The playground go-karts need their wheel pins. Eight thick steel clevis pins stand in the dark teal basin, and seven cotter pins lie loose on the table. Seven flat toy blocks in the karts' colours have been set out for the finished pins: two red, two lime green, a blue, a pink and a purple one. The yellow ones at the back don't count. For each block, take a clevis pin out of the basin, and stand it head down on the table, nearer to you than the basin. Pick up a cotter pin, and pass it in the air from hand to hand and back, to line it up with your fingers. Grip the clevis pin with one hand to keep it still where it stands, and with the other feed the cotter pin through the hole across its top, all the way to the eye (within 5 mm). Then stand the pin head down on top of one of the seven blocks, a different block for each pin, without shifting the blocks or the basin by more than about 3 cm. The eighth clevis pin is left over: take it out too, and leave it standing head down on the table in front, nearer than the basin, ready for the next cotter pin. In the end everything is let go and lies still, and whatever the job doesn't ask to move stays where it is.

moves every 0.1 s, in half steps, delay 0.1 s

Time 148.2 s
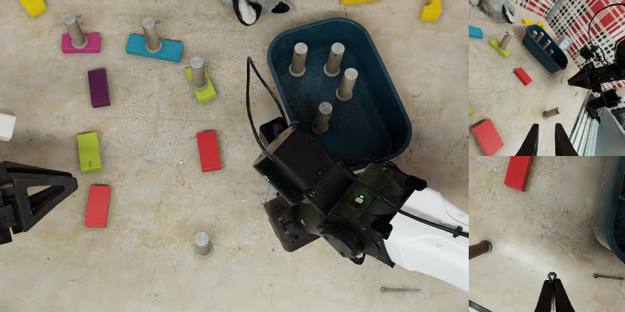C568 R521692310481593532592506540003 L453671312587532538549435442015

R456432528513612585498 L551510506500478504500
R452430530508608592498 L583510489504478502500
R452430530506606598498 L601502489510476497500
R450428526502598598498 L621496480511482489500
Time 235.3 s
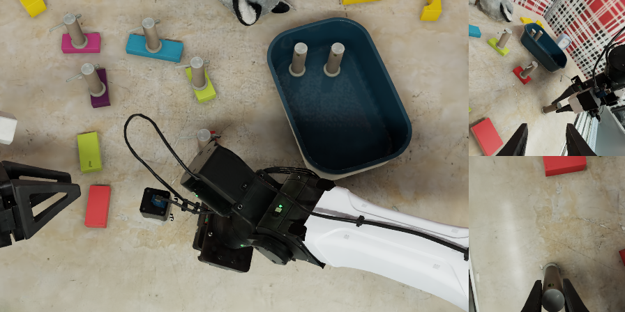C568 R491699302455589511520498598020 L453672311588532536548435441037

R495504488498496504490
R495504488496496502490
R495502488
R495500490
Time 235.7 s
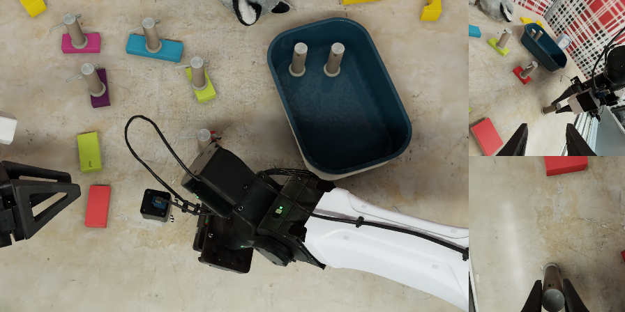C568 R491700302455589510520499598020 L453672311588532536548435441037

R498502494
hold
hold
hold
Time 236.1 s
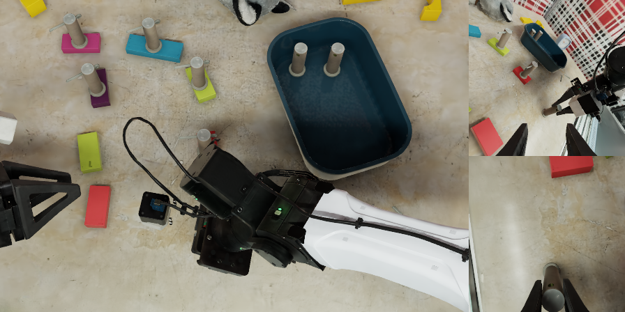C568 R490700301454588509519500598020 L453672311588532536548435441037

hold
hold
R500500502502500500514 L498500502500500500477
R500500502502500500513 L498500500500500500477
R500500502500500500512 L500500500500500500487
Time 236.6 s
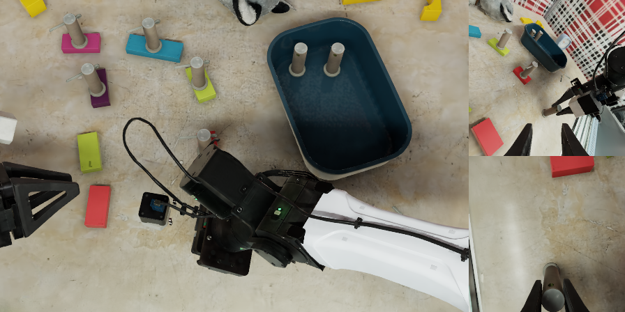C568 R490700301454588509519500598026 L453672311587532536548435441022

R504502500
R504502498
R504502500
R512494495498500494500
R517486491495500492500
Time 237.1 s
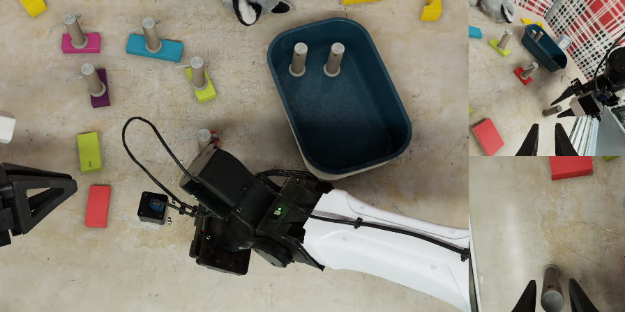C568 R490700301453588509518500598031 L453672311587532537548435441015

R521468490493506491500
R520446494491514493500
R520418502488534495500
R527400508484552497500
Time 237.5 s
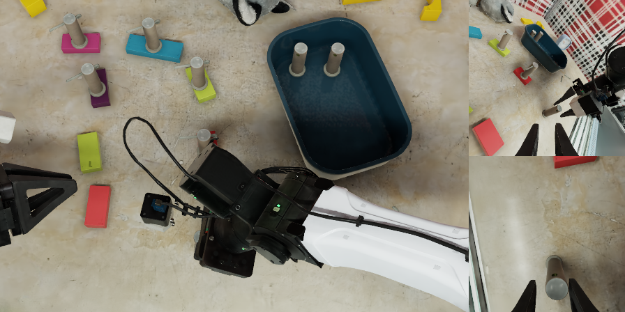C568 R492698300458591506521503598031 L453672311587532537548435441015

R554414518477574494500
R578434522471592490500
R600466522465606487500
R606484523465614485500
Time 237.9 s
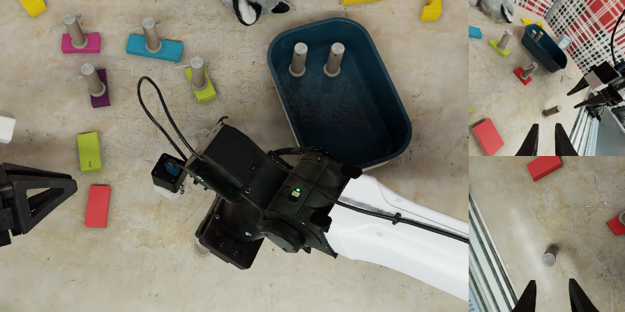C568 R497687301461592509550513586031 L453672311587532537548435441015

R600490520467618485500
R600496516469620485500
R599500514469622485500
R601498514472622482500
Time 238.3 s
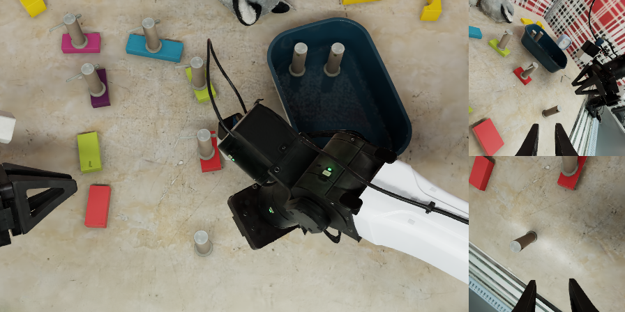C568 R509686305472595510587521545031 L453672311587532537548435441015

R599498514475624484500
R599498512479624484500
R596496516483624483500
R596498518487622483500
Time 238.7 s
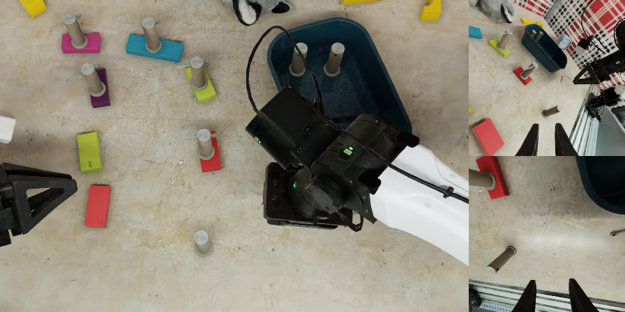C568 R521687307484598509598517487031 L453672311587532537548435441015

R594508520491620485500
R592518522493618485500
R590540519495612482500
R586558515494604480500
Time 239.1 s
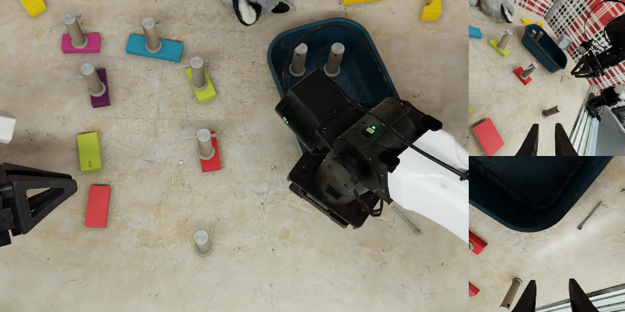C568 R532689311493599509576511435031 L453672311587532537548435441015

R575570508494584480500
R565574505494566480500
R550556504497544484500
R544542502499528486500
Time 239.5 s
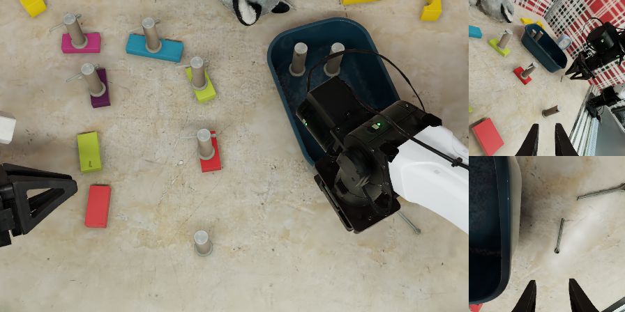C568 R541700312502600504546502411031 L453672311587532537548435441015

R532522503501516488500
R526510502503510490500
R522504502501508490500
R524502498501506488500
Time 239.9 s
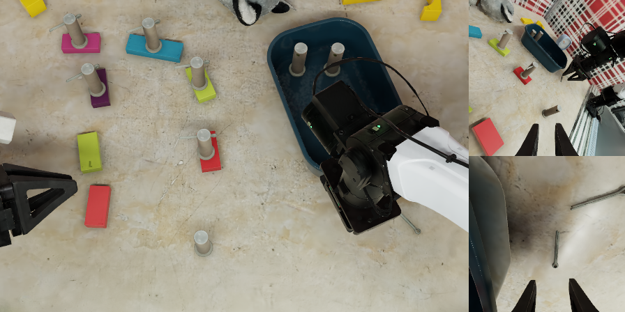C568 R543704312503600503539502408031 L453672311587532537548435441015

R526502498501506488500
R526502496499506488500
R522502496499504490500
R518500495497502492500
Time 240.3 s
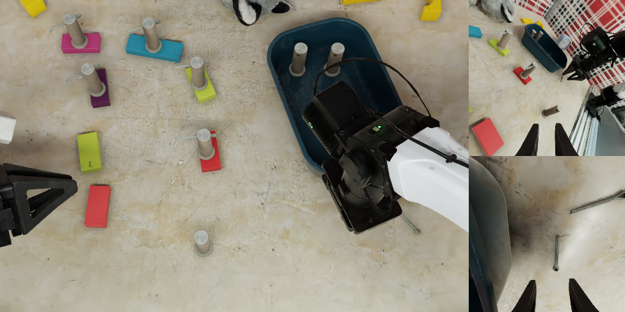C568 R544704313505600504538502407031 L453672311587532537548435441015

R511500493498502494500
R507500491
R503500494
hold
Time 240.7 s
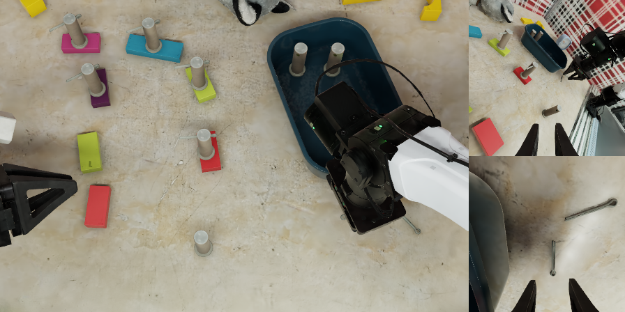C568 R546704312508600504537501407031 L453672311587532537548435441015

hold
hold
hold
R497512506502498502489
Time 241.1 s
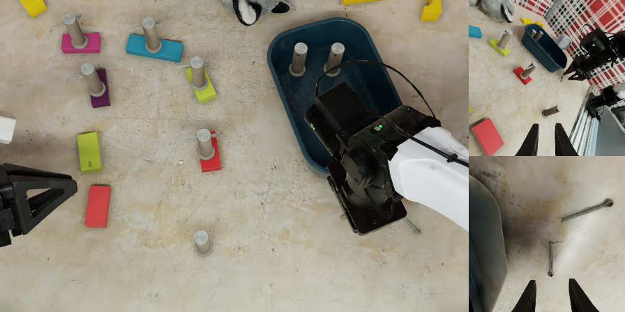C568 R546704312508600503536500407031 L453672311587532537548435441015

R493522513504496504489
R497538510504496504492
R499546508502498502500
R499538508
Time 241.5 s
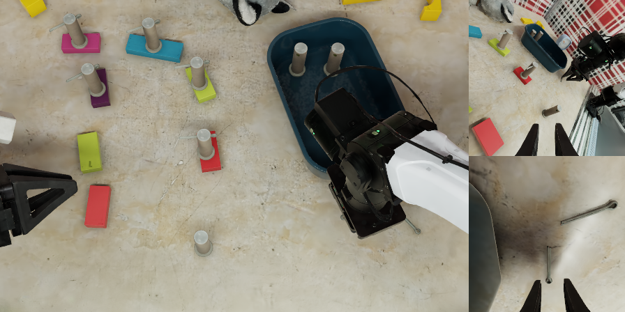C568 R547708311509600502536499407021 L453672311587532537548435441015

R495526510
R491512515504496504500
R493506515504496504500
R493504513
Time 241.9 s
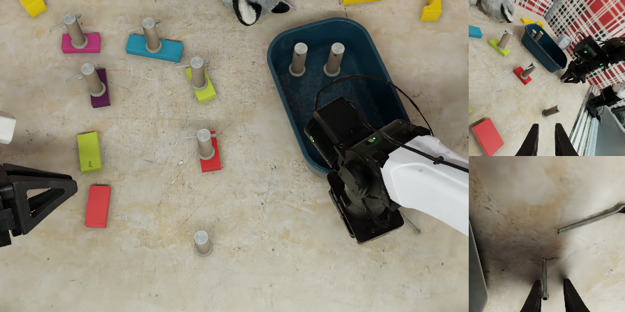C568 R547712311509600502536498407021 L453672311587532537548435441015

R493502513504498504500
R493502511
R495502510
R495502508
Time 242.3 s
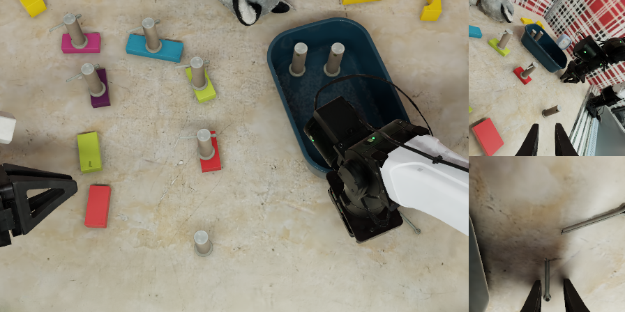C568 R547712311509600503537499407021 L453672311587532537548435441015

R497502506
hold
hold
hold
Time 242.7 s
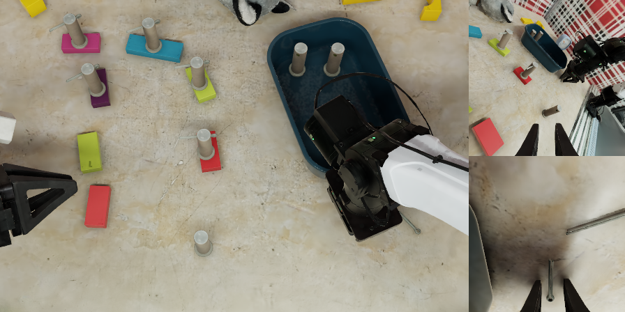C568 R547712312508600503538500407021 L453672311587532537548435441015

hold
R498500502500500500480
R498500502500500500480
R498500502500500500493
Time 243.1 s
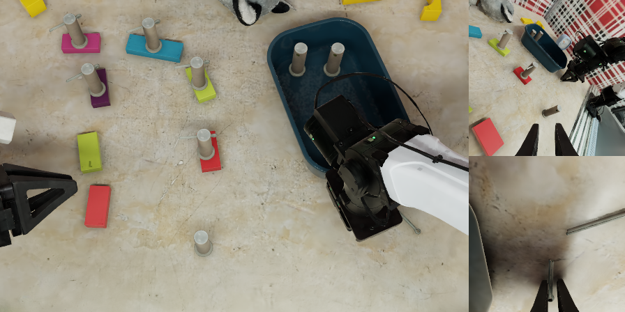C568 R547712312508600503538500407006 L453672311587532537548435441015

hold
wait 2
R503488494496494498498
R507476485494490497498
R503450492498470498498
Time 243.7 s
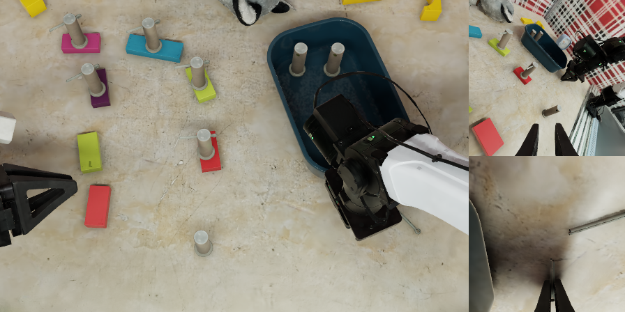C568 R547712312509600503539500408003 L453672311587532537548435441015

R500424498502452502498
R492404505512424505498
R487396507519402506498
R480406502524386502498
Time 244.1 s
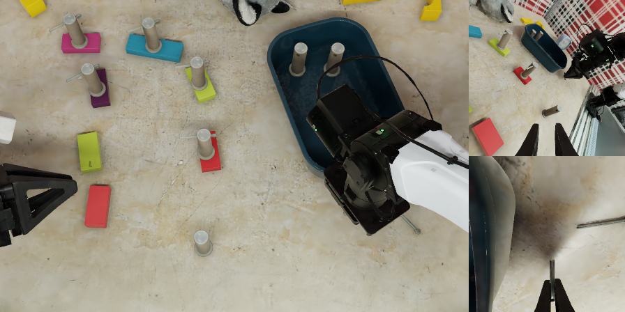C568 R546704313506600508559503419003 L453672311587532537548435441015

R474418500526378498498
R462432499530372494498
R456438500533370491498
R452448502537368487498
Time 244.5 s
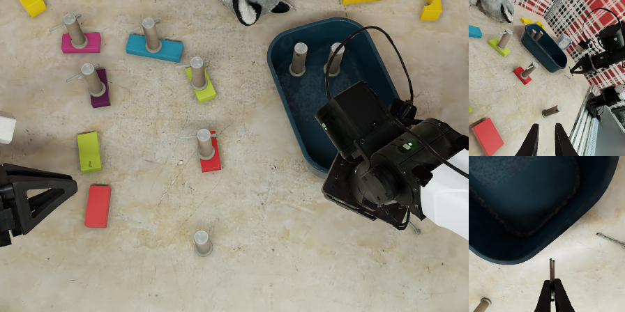C568 R542693314497598520593510464003 L453672311587532537548435441015

R448454504543368486498
R446462505547370484498
R442462505551372484498
R438460507557374481498
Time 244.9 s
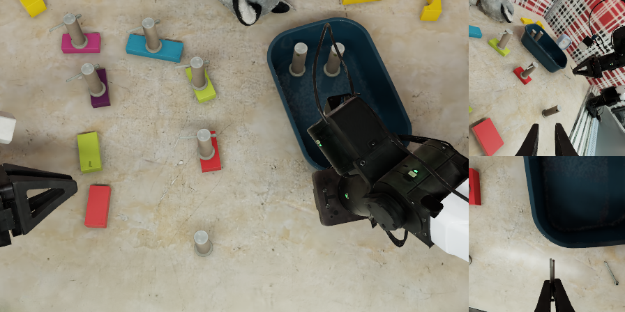C568 R535689314487594530596504528003 L453672311587532537548435441015

R437456509561376481498
R435454512564378479498 L503500512498494502500
R435452512566382478498 L506500524496486502500
R433448512570384478498 L528502520498480504500
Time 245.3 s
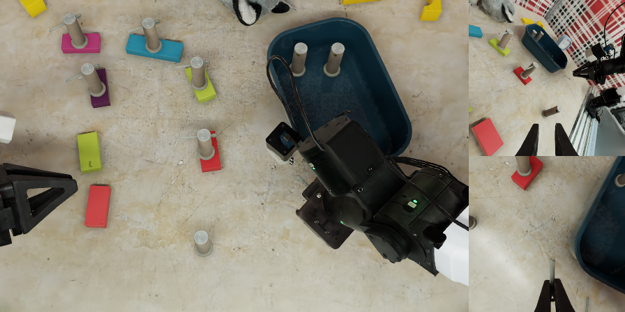C568 R528687313476588540562483576003 L453672311587532537548434442015

R431446510574388478498 L547504514501476506500
R429444510578392477498 L578502501506476503500
R426442508580396477498 L598494500512474499500
R424442504578404477498 L618488490513482491500
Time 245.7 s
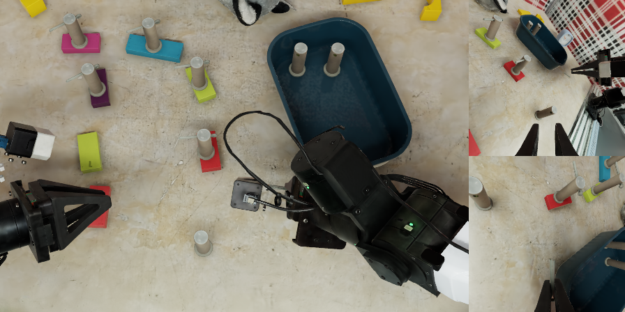C568 R520685314463580547511453588003 L465676306586535536550435443015

R422442501577412480498 L627476487515484485500
R425448492567428484498 L611480505509484487500
R431458486555442489498 L594488520505482490500
R442468483538460495498 L556488549505474492500
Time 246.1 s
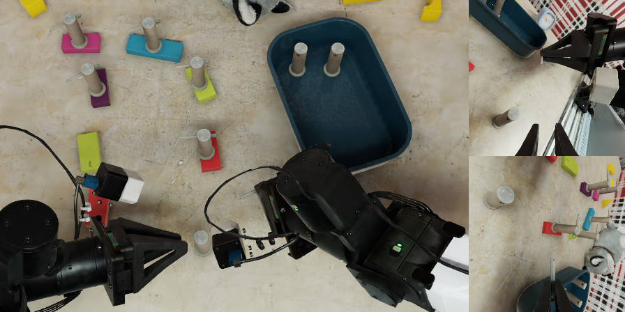C568 R510681313452571552469431565003 L487680294590535526543435437015

R450474480526474500498 L537480557509476491500
R467476487516486505498 L518462553513480489500
R477474494511492507498 L514448543517484487500
R486474499509496509498 L511446535517488487500
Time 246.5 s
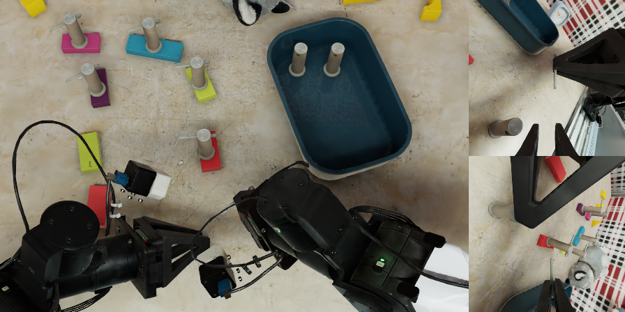C568 R504681310448568552457427553003 L492686297587540530550434444015

R488474501507498509498 L509450531515490489500
R488474501507498511498 L508454527515490489500
R488474499505498512498 L508456527513492489500
R488476499505498510498 L508462521513492491500
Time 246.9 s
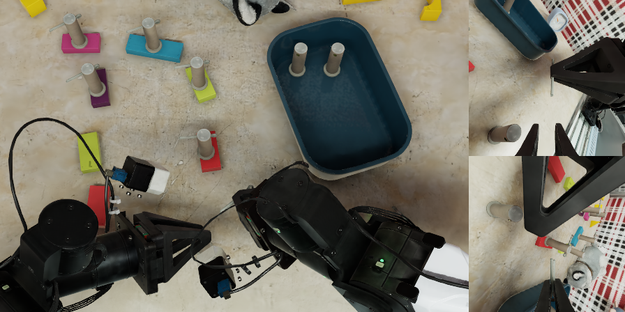C568 R504680310448567552457426551003 L493683299587537533550434443015

R492482497505498508498 L505474514509496493500
R496486496502498506498 L503488508
R498490498
hold
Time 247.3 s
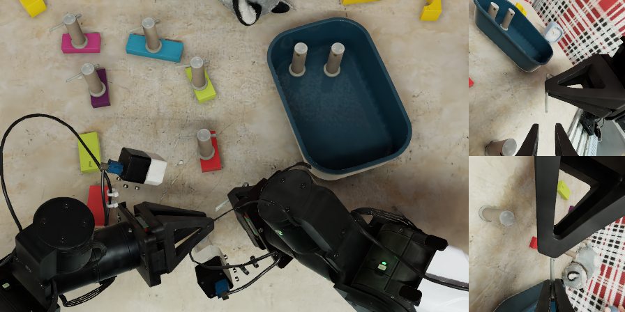C568 R502678310445564554459423549003 L494679301587532537548436441015

hold
R502504500 L500504498
R502504500 L500504498
R502504500 L498504498
R502504500
R502504500
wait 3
L506498505
L511492511502498500500
L524494520
L530498526500500500500
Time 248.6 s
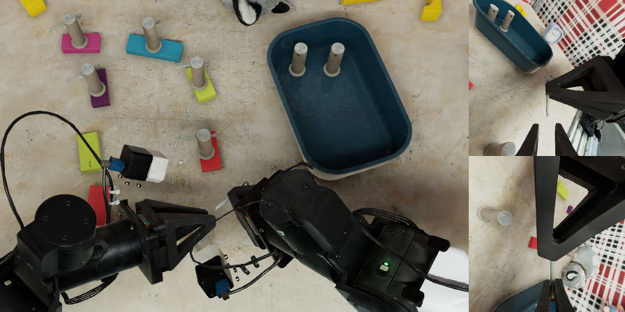C568 R502677310445564554459423549003 L494679302587532537549436441015

L530498524
L524492520502500498500
L515486511
L510486505
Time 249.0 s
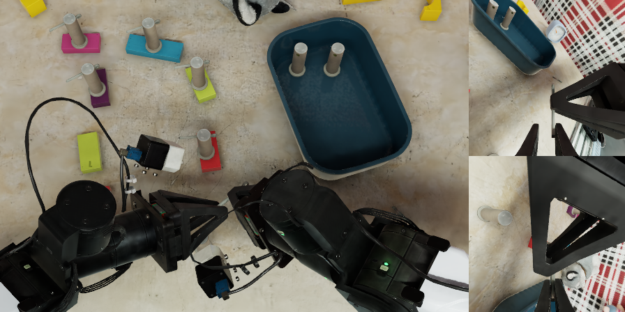C568 R502677310445564554459423549003 L498680305587535536550436442015

L506490503
L506492501
L504494502
L504494502
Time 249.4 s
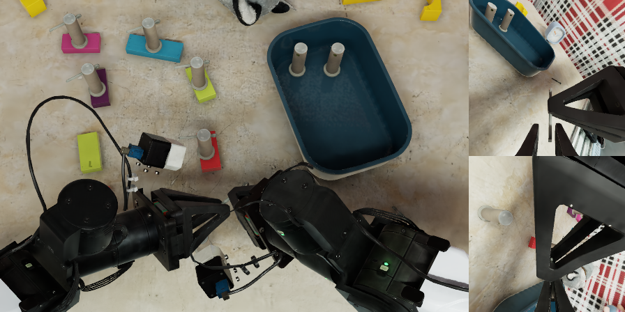C568 R502677310445564554459423549003 L498679305587534536550436442015

L504494502
L502496502
hold
hold
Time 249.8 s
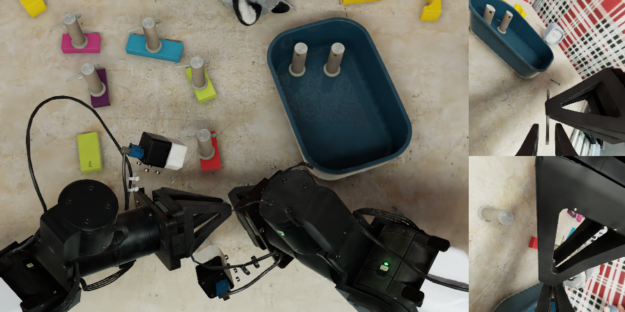C568 R502677310445564554459423549003 L499679305587533537549436441015

L500500500500500500485
L500500500500500500485
L500500500500500500495
hold
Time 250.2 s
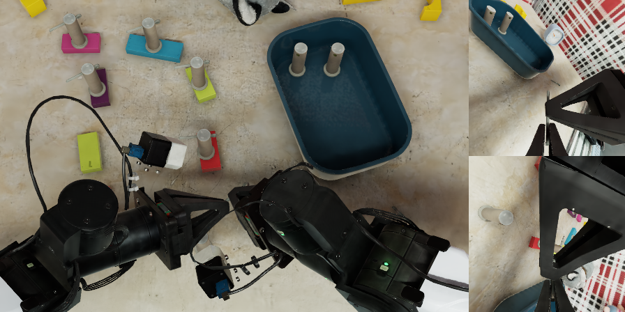C568 R502677310445564554459423549003 L499679306587533537549436441003

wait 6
R500500500500500500514
R500500500500500500514
R500500500500500500511
hold
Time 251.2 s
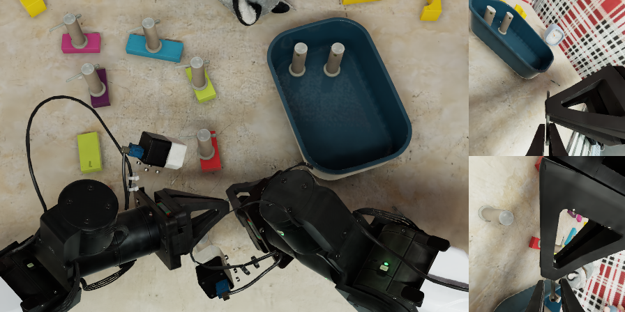C568 R502677310445564553459423549015 L499679306587533537549436441003

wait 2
R507498489496498500500
R514498481490494501500
R526482474479492516500
R534462469469492535500
R542464476450498552500 L501508494509512507497
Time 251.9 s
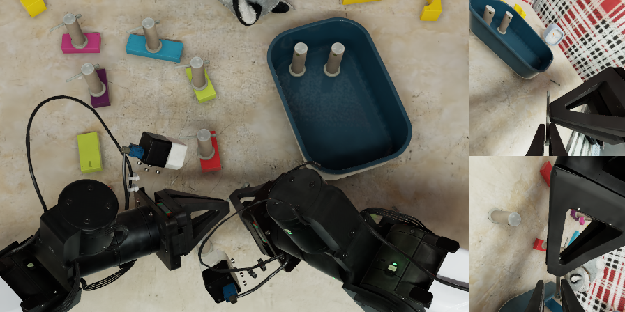C568 R505677308442565549460425553015 L499679305587533537549436441003

R538474479435500566500 L503514486517522515497
R530494479424498571500 L505522484534538525497
R520498474418494575500 L504528482543550531497
R510488477422490581500 L505536486555564534497
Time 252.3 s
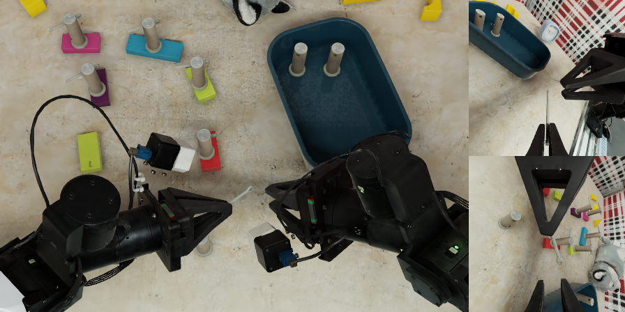C568 R515677309427559535485437576015 L500679305588534532546445430003

R507478483427488582500 L507540485561574535497
R507486493432486578500 L507542485563578529497
R508492501438488573500 L505540486562578521497
R496504498447486559500 L501538484551568512497
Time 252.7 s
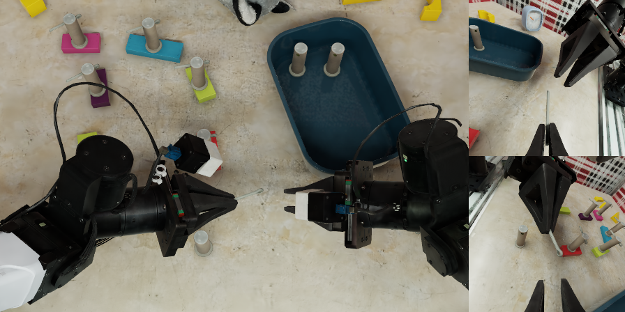C568 R519682309410541518505470595015 L501682309590540517528476407003

R481512492454486548500 L499536484541560507497
R471502488473486532500 L498528480526544504497
R469496487486488521500 L498520480516534501497
R475478492499490514500 L496514476506522499497
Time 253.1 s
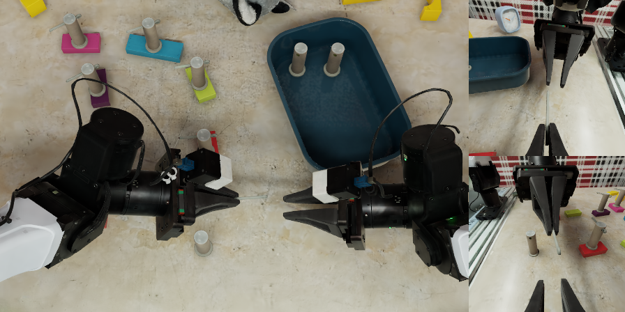C568 R518689308404526507507500600015 L502687310591542504505498400003

R484478495503492512500 L496512478498516500497
R494484499503496508500 L494510480494510501497
R496488498501496506500 L495510482492508503497
R496492496 L495510482490506503497
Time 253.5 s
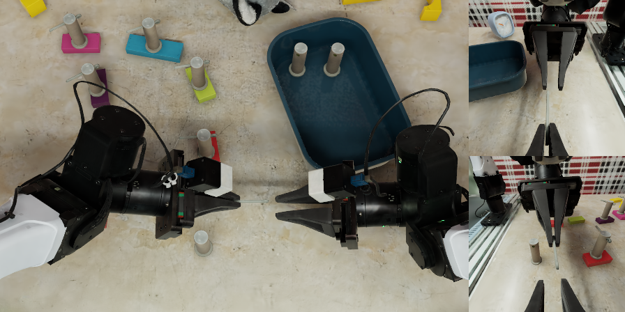C568 R516687308403522504504500600015 L503687310591541501500503400003

R496494496 L495510482490506503497
R498496496 L495510484490504501497
R498496498 L495508490494504501497
L498506494
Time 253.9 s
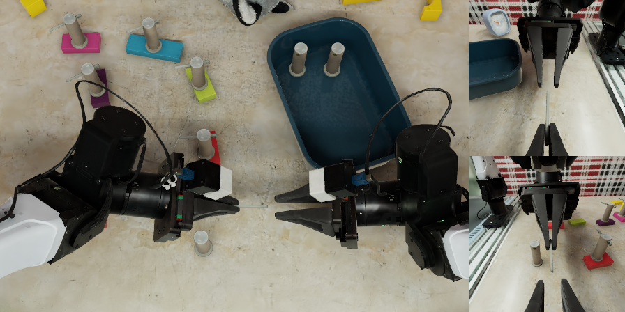C568 R516686308402520503503500600015 L502687308591542498498501400003

L498506496
hold
hold
hold
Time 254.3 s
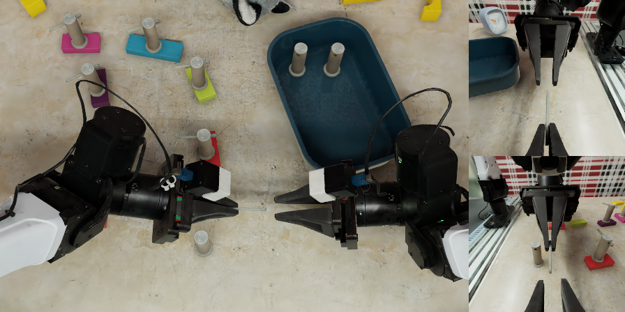C568 R516686308402520503503500600015 L502688308591542497497499400003

hold
R494498504502502500500
R491496507502504500500
R480498504
R476502504
R478506506500504498500
R485508507500506496500
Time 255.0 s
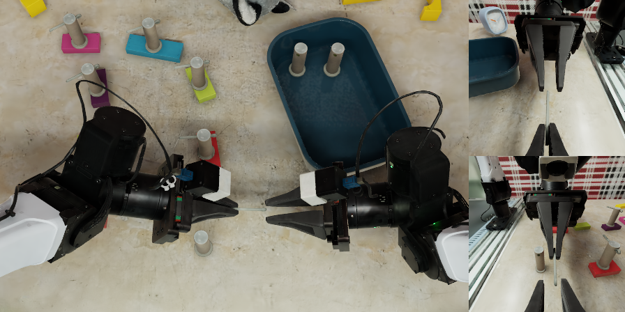C568 R512685306402519500500500600015 L502688308591542496496499400003

R493506511502506498500
R497502512502506498500
R499502512502506498500
R499502512502506498500
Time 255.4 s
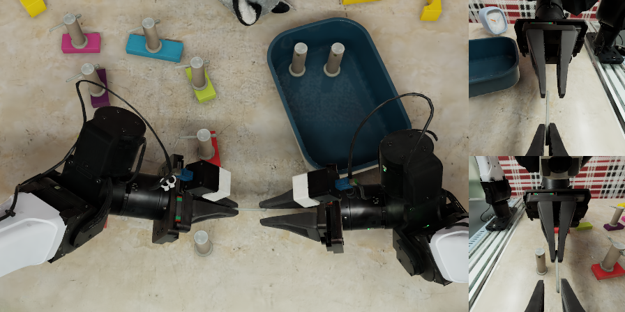C568 R511686306402520500500500600015 L502688308591542496496499400003

R499502512502506498500
R501502512502506498500
R501502510
R501500508
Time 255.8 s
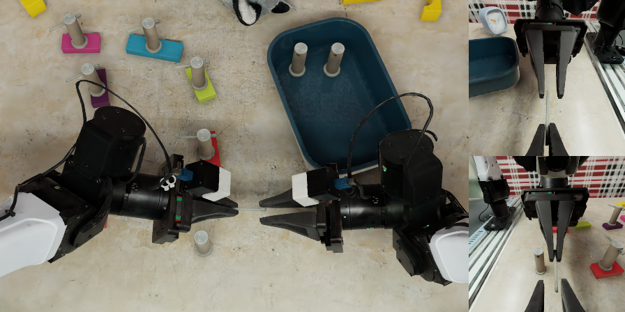C568 R511686306402520502502500600015 L502688308591542496496499400003

R501500506
hold
hold
R500498502500500500485
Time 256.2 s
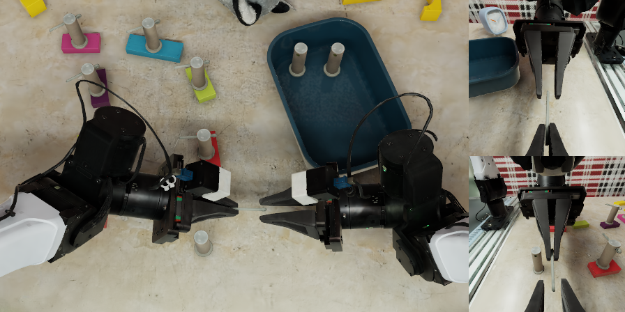C568 R511687307402521503503500600015 L502688308591542496496499400003

R500498500500500500485
R500498500500500500495
hold
hold
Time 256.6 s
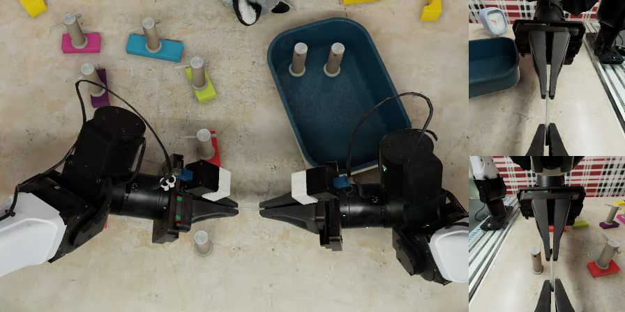C568 R511687307402521503503500600003 L502688308591542496496499400003

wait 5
L500500500500498500540
L500500500500498500540
L500500498498500500529
hold
hold
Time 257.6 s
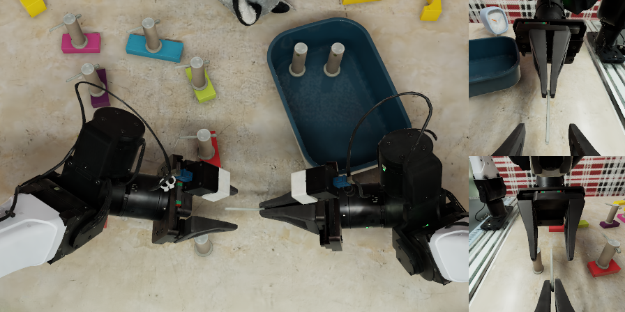C568 R511687307402521503503500600003 L502688308591542497497500400043

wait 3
L495498490
L489498483500502500500
R496502498506500503498 L478498472506502496500
R494504497512500505498 L467498461511502493500
R493522485510498505498 L469522468511502493500
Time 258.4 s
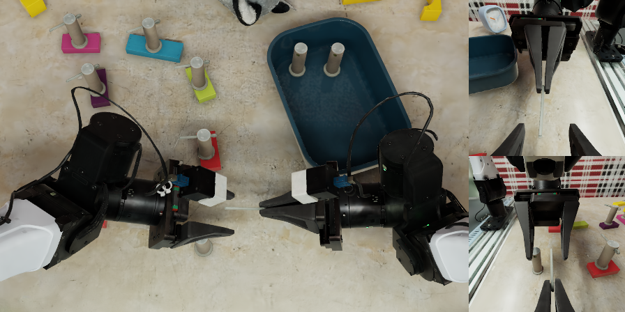C568 R511686307402520504503498600003 L500689305591542497497499400043

R494548472 L478540482513502493500
R495562468498498498498 L485564493508502495500
R495560470496500498498 L485578493502502498500
R493538483500500498498 L490560497502502498500
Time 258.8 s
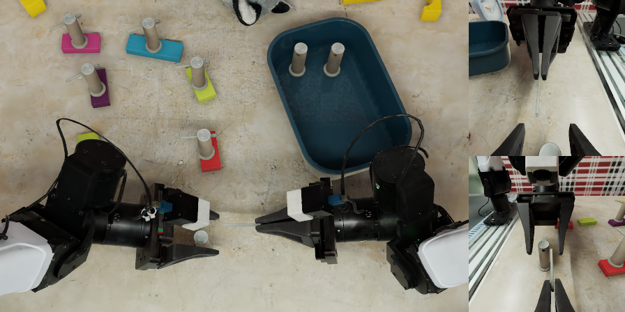C568 R510693303402520501500499600003 L495698301590543498498498400043

R491524487 L494534499504504496500
R490510495 L502506502509504493500
R490510495 L502496502509504493500
R496512496 L502496498508504495500
